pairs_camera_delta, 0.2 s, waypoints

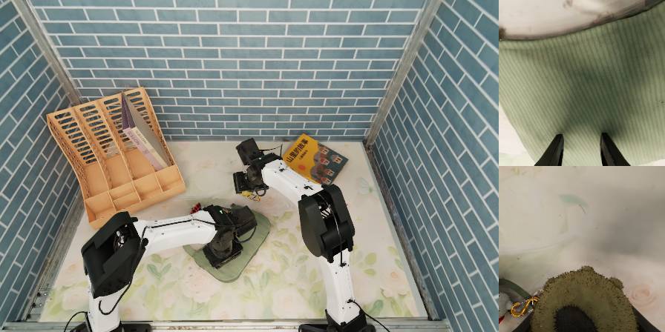R -9 70 988, -22 29 93, 96 -10 26, 63. L -76 289 870, 0 62 78, 84 -43 34, 37. Camera 891, 0 -64 -77

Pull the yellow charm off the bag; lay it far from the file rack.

R: position x=+25 y=+13 z=-8 rotation rx=-1.4 ry=-1.2 rz=-1.1 grip=-5 | L: position x=-9 y=-32 z=-19 rotation rx=+0.5 ry=-1.1 rz=-4.5 grip=-1
